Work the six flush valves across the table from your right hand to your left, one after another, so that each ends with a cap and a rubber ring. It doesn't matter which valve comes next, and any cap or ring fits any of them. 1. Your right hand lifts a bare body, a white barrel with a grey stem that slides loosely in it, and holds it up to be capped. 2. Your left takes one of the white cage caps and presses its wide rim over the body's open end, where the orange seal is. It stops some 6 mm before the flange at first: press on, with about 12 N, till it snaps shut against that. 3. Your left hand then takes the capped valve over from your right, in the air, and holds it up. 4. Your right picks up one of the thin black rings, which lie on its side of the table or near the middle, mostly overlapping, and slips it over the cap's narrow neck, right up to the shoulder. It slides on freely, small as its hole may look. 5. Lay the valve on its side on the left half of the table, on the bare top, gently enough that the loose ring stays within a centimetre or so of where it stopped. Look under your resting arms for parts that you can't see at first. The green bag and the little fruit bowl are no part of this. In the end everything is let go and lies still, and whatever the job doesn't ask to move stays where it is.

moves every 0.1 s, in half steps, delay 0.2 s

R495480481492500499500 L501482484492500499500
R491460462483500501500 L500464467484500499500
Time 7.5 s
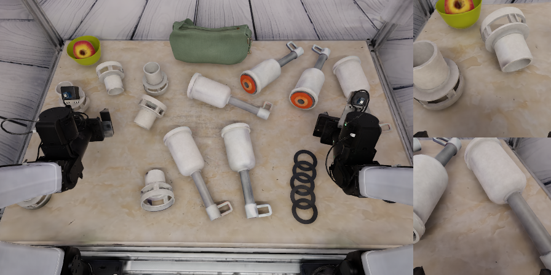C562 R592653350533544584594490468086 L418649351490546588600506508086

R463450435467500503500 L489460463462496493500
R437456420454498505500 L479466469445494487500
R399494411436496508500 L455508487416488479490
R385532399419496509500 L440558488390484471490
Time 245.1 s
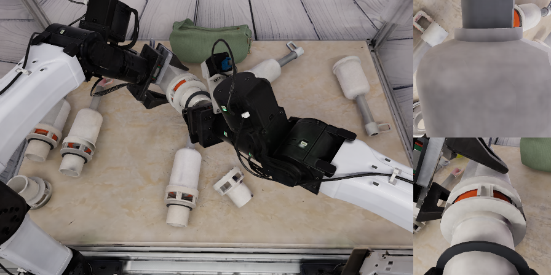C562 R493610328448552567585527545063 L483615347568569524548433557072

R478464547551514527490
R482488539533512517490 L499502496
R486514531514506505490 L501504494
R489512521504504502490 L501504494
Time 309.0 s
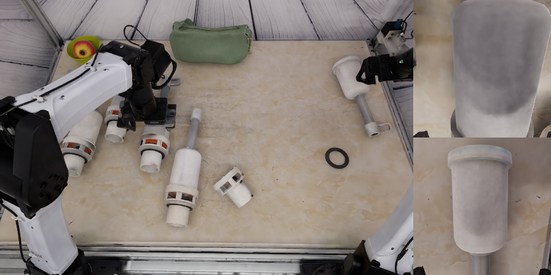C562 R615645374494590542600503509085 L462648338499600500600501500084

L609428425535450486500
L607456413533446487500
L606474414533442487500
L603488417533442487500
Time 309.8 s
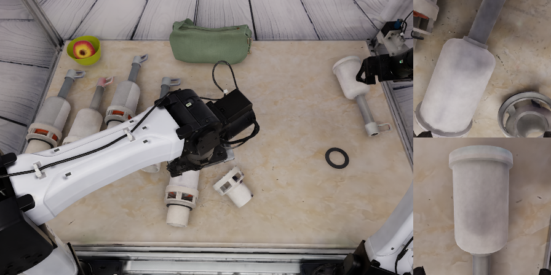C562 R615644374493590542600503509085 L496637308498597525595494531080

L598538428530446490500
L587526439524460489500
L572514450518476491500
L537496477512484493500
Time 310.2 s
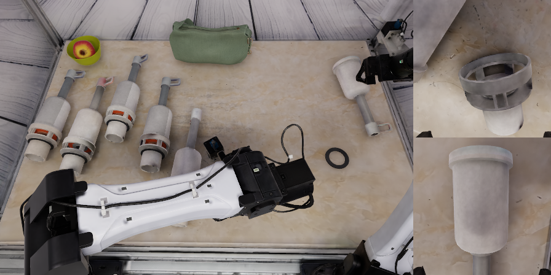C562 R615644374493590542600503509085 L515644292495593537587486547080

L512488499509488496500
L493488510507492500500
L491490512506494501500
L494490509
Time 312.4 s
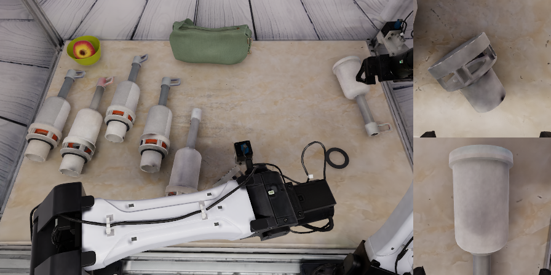C562 R615645374493590542600503509085 L520640290504591541599492508074

L509492498490618523500
L508492497490618520500
L509492496489618518500
L507494492489618518500
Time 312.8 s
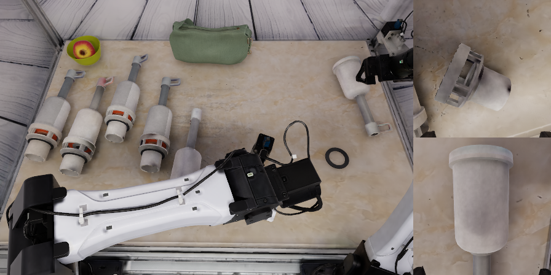C562 R615645374493590542600503509085 L518638293510594533590506457074

L507496492491618517500
L507496492488618517500
L508496494488618517500
L509500496488618517500
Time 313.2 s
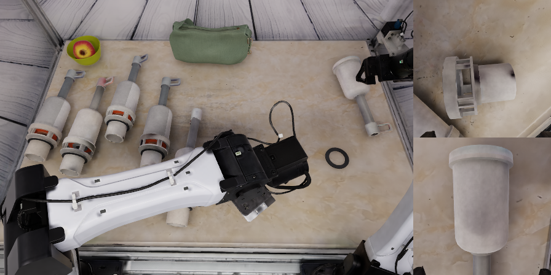C562 R615645374493590542600503509085 L516638295511597521555512417074

L505518494487616520500
L501532492485616524500
L500534493483616523500
L501530494484616522500
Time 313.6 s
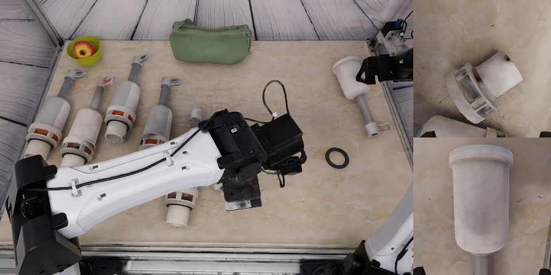C562 R615645374493590542600503509085 L516636299509599512505512401074

L499530496483616521500
L498532494483616521500
L508528497485590514500
L514524499489566508500
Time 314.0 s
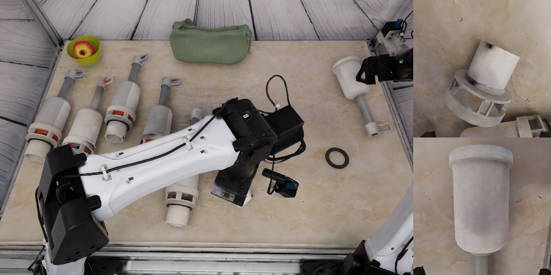C562 R615645374493590542600503509085 L515639301500600505454504412074

L515518496490540503500
L511514492490524500500
L507514490492514499500
L509514488492508499500
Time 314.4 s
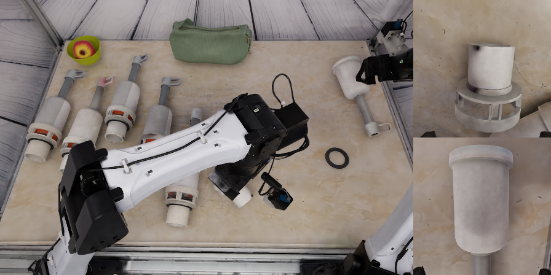C562 R615645374493590542600503509085 L517641303496600503429499430074

L509514488492506499500
L510514490492504499500
L510512490493502498500
L508510491493502498500
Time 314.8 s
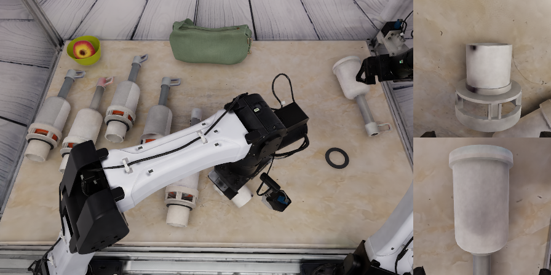C562 R615645374493590542600503509085 L517642303495600503426498433074

L507504492
L505502496
L504502499
hold
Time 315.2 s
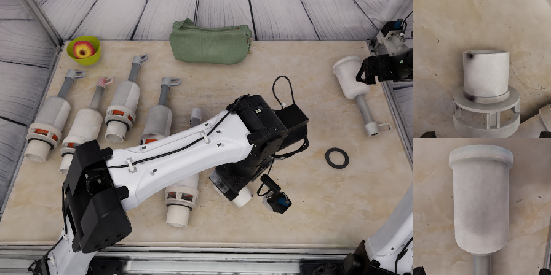C562 R615644374493590542600503509085 L517643302496600500425497433074

hold
hold
hold
hold
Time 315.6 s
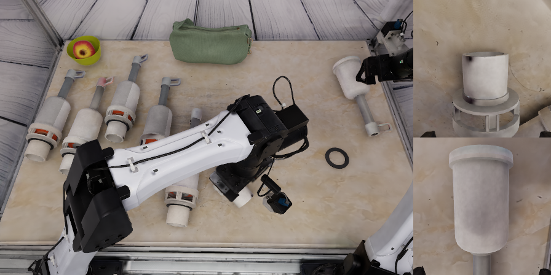C562 R615644374493590542600503509085 L518643302496600499425496434074

R503522510502498496500 L513506487502498499500
R506544521505498494500 L526512475
R503576530505498494500 L532528476502498496500
R500606533 L537542477504498495500
R498612534498498497500 L527552489505498494500
R497606532496500498500 L516562498504498495500
R499580526 L510566503
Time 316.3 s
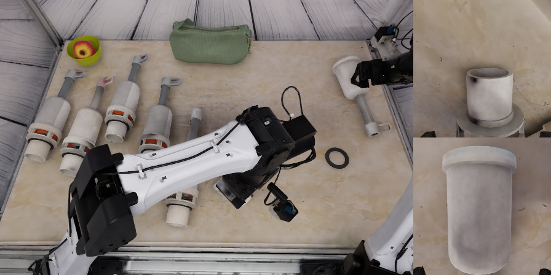C562 R614653378493590544599502510085 L522647299497600500425498434074

R502556519498502497500 L510564503
R503532510 L507556502502498499500
R502520503 L503552500
R504514502 L499542498
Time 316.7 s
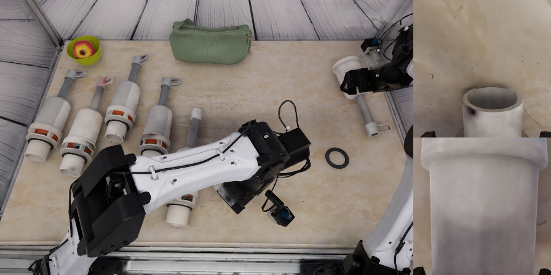C562 R613664381492590542599503511085 L522656298498600500425498434074

R504514502 L495534496500498503500
R503514500 L495522496
R503514500 L495512496
R502514499 L494508495
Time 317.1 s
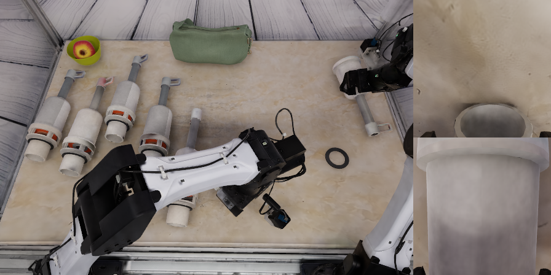C562 R614664381493590542599503511085 L522662298497600500425498434074

R500514497 L492506493
R499514496 L494504495
R499512496 L495502496
R498510497 L495502496
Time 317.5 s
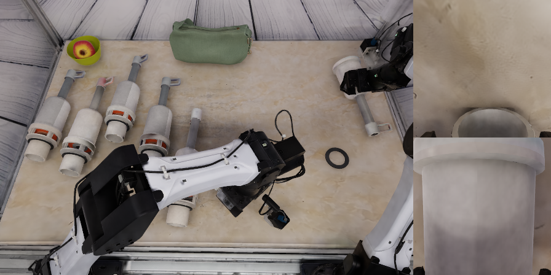C562 R614664382495590543599501510085 L522663298497600500425497434074

R499506498 L495500496
R500502500498498501469 L498496497500498500460
R500500500498498501469 L502494499500498500460
R500498500500498500482 L503492500502500499478
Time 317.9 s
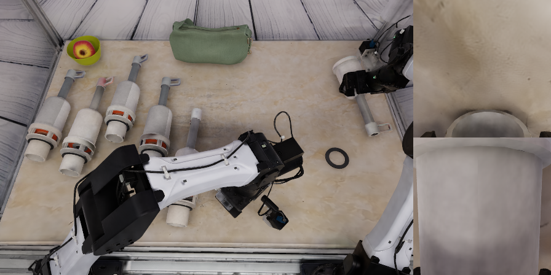C562 R614666381494591542600502510079 L521664298496600499425496433065

R500496500500498500485 L503492500502500499484
R500498500500500500485 L503492500502500499484
R500498500500500500485 L503492500502500499484
L501494502
L502494503
L502494503
L502494503
L502494503
L502494503
L502494503
L502494503
L503494500
L503494500
L503494500
L501496502
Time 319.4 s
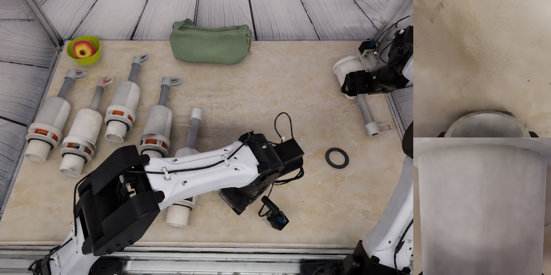C562 R614666381494591542599502510070 L521664298496600500426497433051

hold
hold
hold
hold
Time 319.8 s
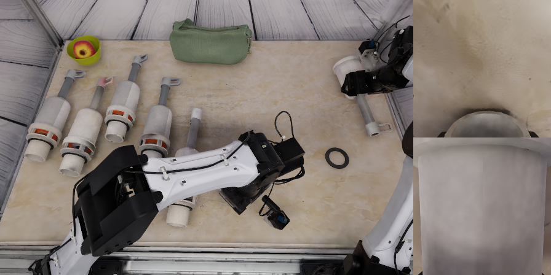C562 R614666381494591542599502510070 L521663298497600500426498433051

R497474490497500502490 L493484510496508505490
R497452480494500502490 L487468520493516510490
R495418471492500503490 L496476554488540511490
R497388470495498504490 L493506583484562515490
R501374479503500500490 L491544584485558517490
R505370486509498498490 L491564567485548517490
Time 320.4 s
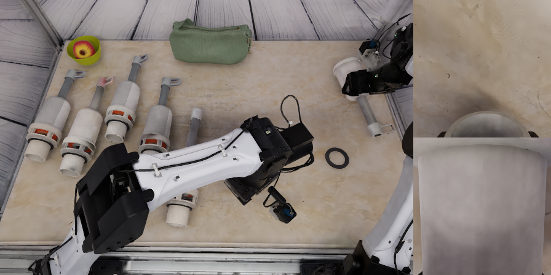C562 R613663378492593535599505510070 L526653304501600503419502441051

R504394499514498495490 L493558528488528511490
R508414511518498494490 L506542508494512502490
R508436511518500494490 L502542493494504502490
R507444510516500495490 L501550492492502503490
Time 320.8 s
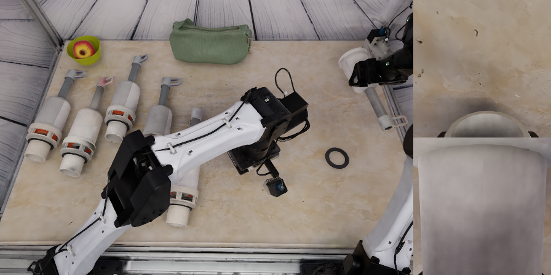C562 R612653377492594534599505510070 L527656317500600502410501456051

R507444510516498495490 L497548490492502503490
R507444510516500495490 L496548488491502504490
R507444510516500495490 L492544486490502507490
R507444510516500495490 L495536486491502504490
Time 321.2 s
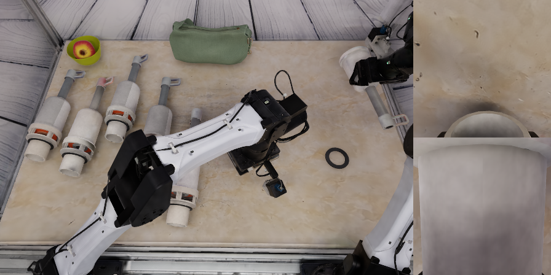C562 R612652377492593535599505510070 L527658318499600502410501457051

R507448510515500496490 L495534486491502504490
R506462508512498496490 L495534486491502504490
R505482506506498498490 L493532488492502506522
R501502504 L493532488492502506522
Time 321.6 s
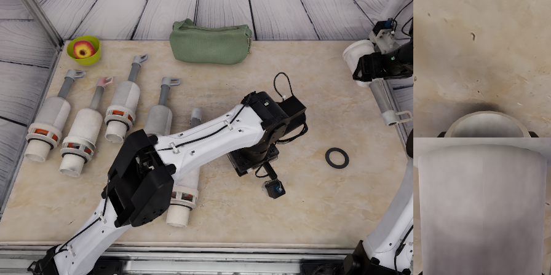C562 R613646378493592539599503510070 L527659317499600502410500457051

R500510503 L493532488492502506517
R498508501 L494532489492502506500
R498508501 L496528491494500505500
R498508501 L497526492495500504500
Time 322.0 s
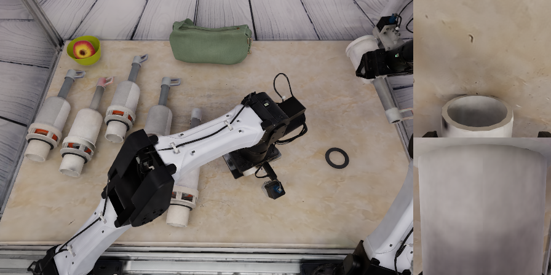C562 R614644378494591541599501511070 L527660317499600501410499457072

R498508501 L496520495
R500508503 L499510498
R498508501
R500508503
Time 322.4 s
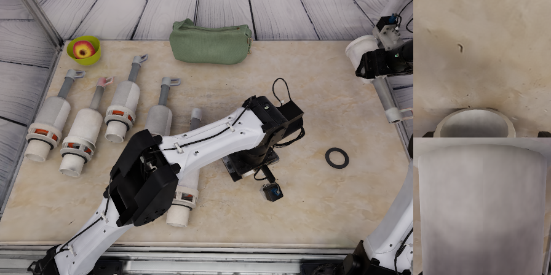C562 R613644378494591542599502511070 L526663316497600498410497457072

R500510500
R500510500
R499512498
R499508498
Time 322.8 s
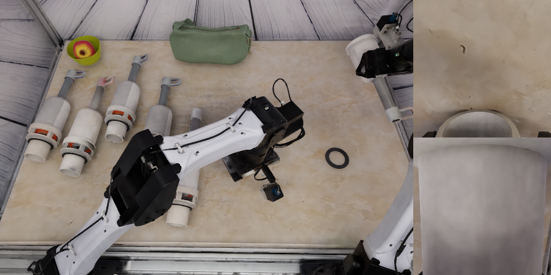C562 R614643379494591542599501511070 L527664316498600499410497457072

R499504498
hold
hold
hold
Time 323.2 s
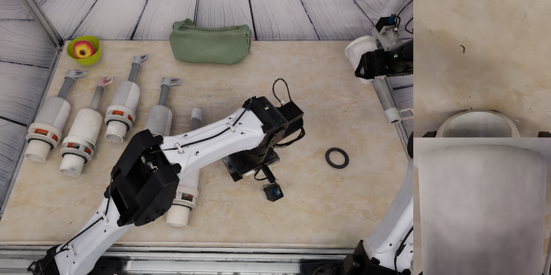C562 R614645379494591541599502511070 L527663316498600499410497457072

L496484498498500501500
L491472494496500505500
L487454493495500506500
L482446489494500509500
L477448487496490511500
L476450488498480511500
L481458492508444511507
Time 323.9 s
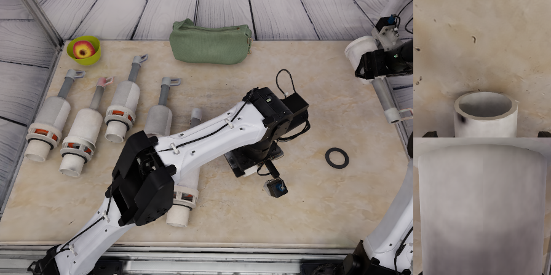C562 R614645378494591541599502511070 L528656317499600499410499457072

L486462495517412509507
L489468498523392507500
L493464500528384504500
L492462503533382497500
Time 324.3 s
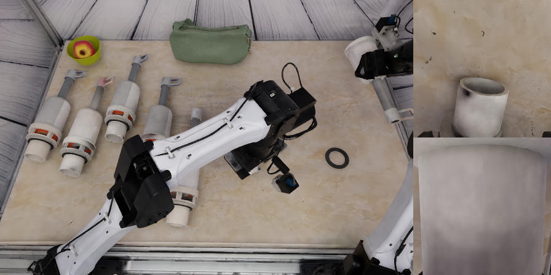C562 R613645378494591541599502511070 L527649315496600502423499437078

L492460506535382493500
L489462506536382488500
L492454506539382482500
L492450509540384477500
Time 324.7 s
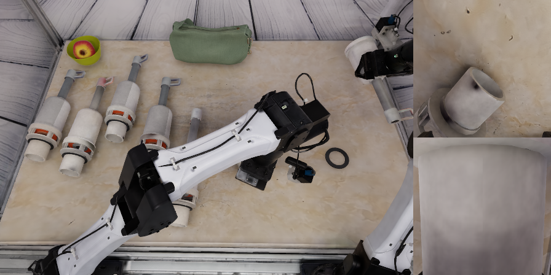C562 R613645378494591541599502511070 L527648312491599511465507407078

L498446511544384469500
L497448510545386463500
L500448513547388459500
L503452513549390455500
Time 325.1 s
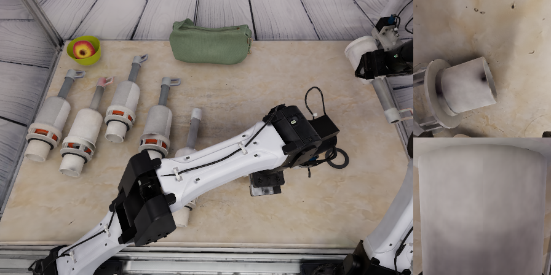C562 R613645378494591541599502511070 L526647309487597520517522404078

L505454516549390452500
L504460515548392448500
L504460515550392444500
L502462516550394440500
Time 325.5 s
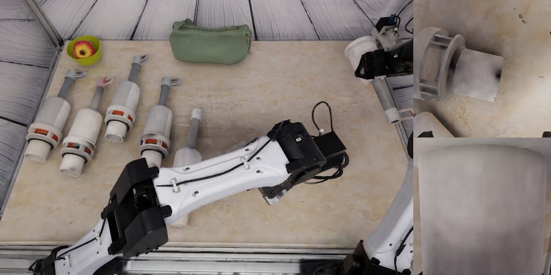C562 R613645378494591541599502511070 L526646307488594532563532430078

L505460516552396436500
L505462516551398431500
L503464518551400428500
L505468516551402426500
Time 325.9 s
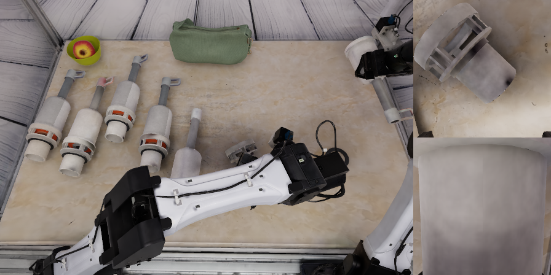C562 R613645378494591541599502511070 L527648304489589543593525474078

L505470516552404423500
L500476513544426439500
L490478510534446456500
L491470514527466472500
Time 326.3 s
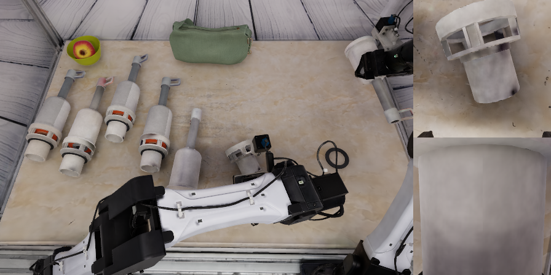C562 R613645378494591541599502511070 L528652302490583555598499519078

L493460518521480481500
L496454521519488485500
L495456519517494489500
L493456518515496493500
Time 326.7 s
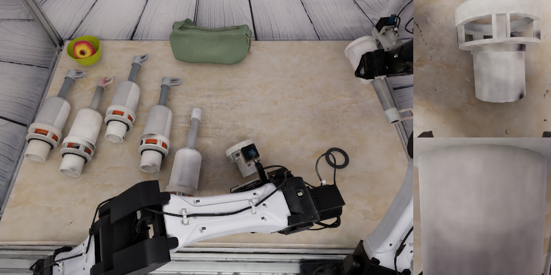C562 R613645378494591541599502511070 L528654301490580559593486535078

L492456516514496495500
L494460515512498496500
L493472510509498498500
L492488506
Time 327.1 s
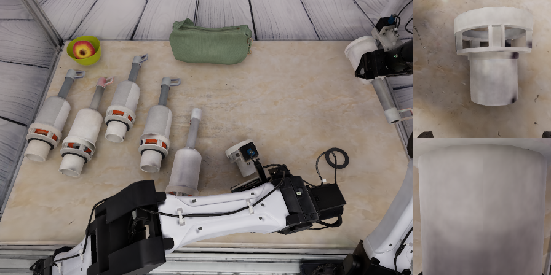C562 R613645378494591541599502511070 L528651302492578562591481536078

L492502503
L494508499
L496510498
L496510498
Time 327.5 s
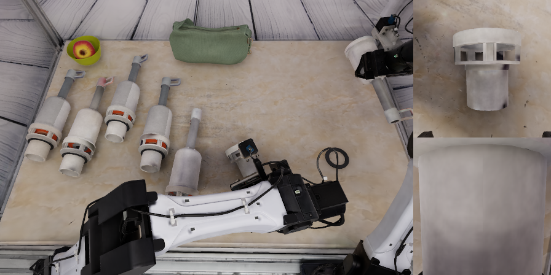C562 R613645378494591541599502511070 L528648304493576565591478535078

L497510500
L499508498
L502506499
L502506499
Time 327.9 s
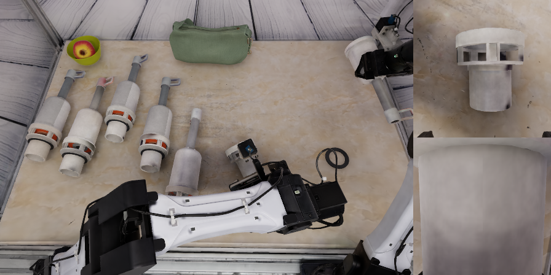C562 R613645378494591541599502511070 L527648303492576565591479535078

L502506499
L502506499
L509520516499502498500
L516534531499502496500
L517550542
L516564553
L509568551
L507566545
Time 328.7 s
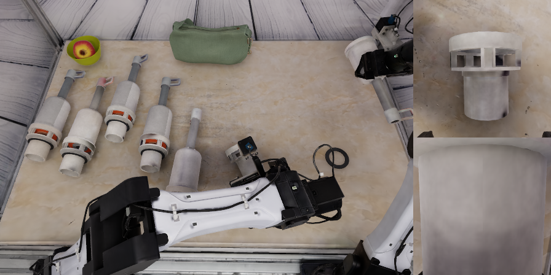C562 R613645378494591541599502511070 L528651307493576565591478535078

L505556536
L506548531
L507542525498502497500
L506538521
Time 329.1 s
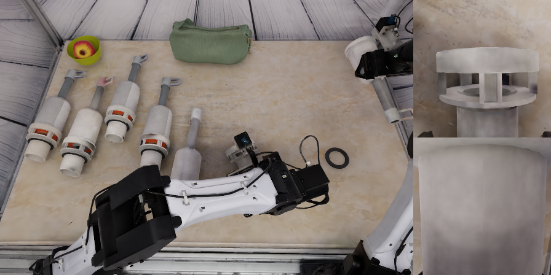C562 R613645378494591541599502511070 L527658314492576565591479536078

L504530512497502500500
L501524504
L501520502
L504518502
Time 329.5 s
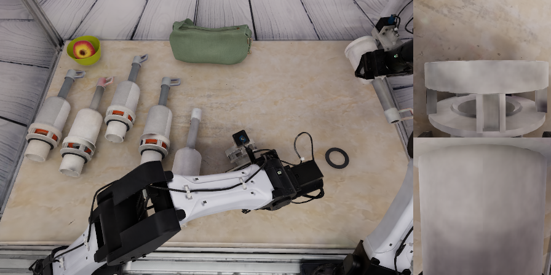C562 R613645378494591541599502511070 L526661316492576565591479536078

L505516504
L505516504
L505516504
L504514502
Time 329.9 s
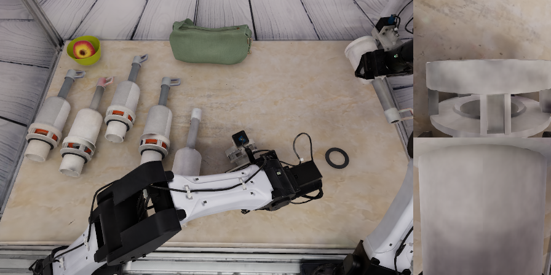C562 R613645378494591541599502511070 L526662316492576565591479535078

L501512502497500502460
L500508500497500502460
L500502500498500501474
L500500500498500501484
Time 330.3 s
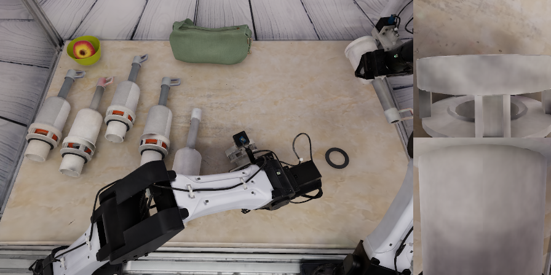C562 R613645378494591541599502511070 L527664316493576564591479535056

L500500500498498501484
L500500500500498500484
hold
hold
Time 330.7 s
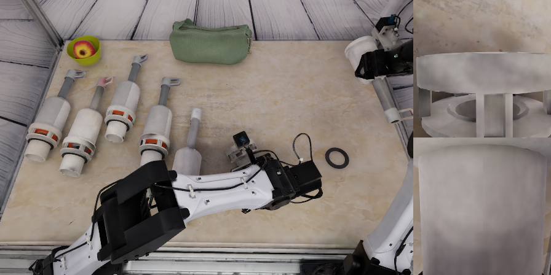C562 R613645378494591541599502511070 L527664316492577564591480535051

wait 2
R479482499510482487490 L494474492500500503490
R458464497521462471490 L487450483498498507490
R423448481529438455490 L485412474496500505490
R393422478539418445490 L487378467498504501490
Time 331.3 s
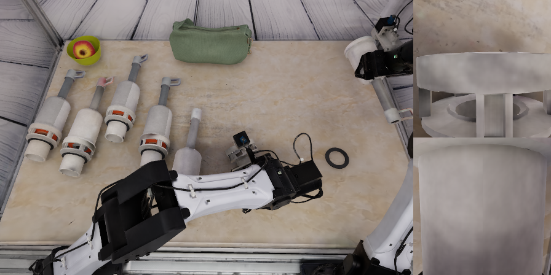C562 R613646378494591541599501514070 L526663316491577563591481536051

R377412478548410444490 L498344461495524471490
R379422477552410446490 L511312452492546440490
R383442471551414451490 L486308438486570423490
R382454467552416456490 L474322429482586413490
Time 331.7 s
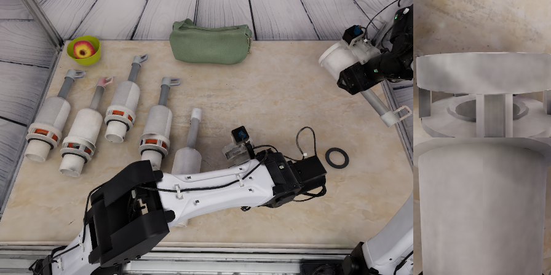C562 R595640370493587549585479549070 L523653312493580559592483534051

R376456466555414463490 L443366422476592423490
R369452464558412471490 L432398414472594431490
R364446463564410479490 L429414401470596435490
R358446459566410485490 L425416389466598433490
